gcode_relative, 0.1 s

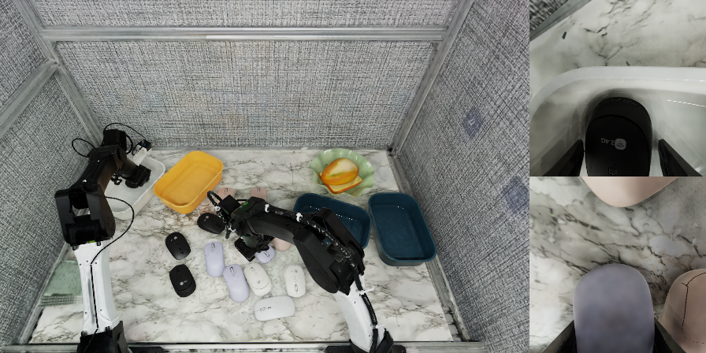R 308 -32 19, 17 -11 -98, 67 -72 20, 58. L 592 410 31, 45 3 -89, -38 -90 -22, 68. Camera -124 -49 880, 64 -1 -77, -1 -100 0

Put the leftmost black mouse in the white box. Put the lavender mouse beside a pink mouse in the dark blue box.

T1 G91 G1 X1.0 Y2.6 Z9.2 A-0.2 B-0.1 C0.0 S41.4
T2 G91 G1 X-9.5 Y-10.0 Z16.7 A-0.3 B0.6 C1.3 S67.8
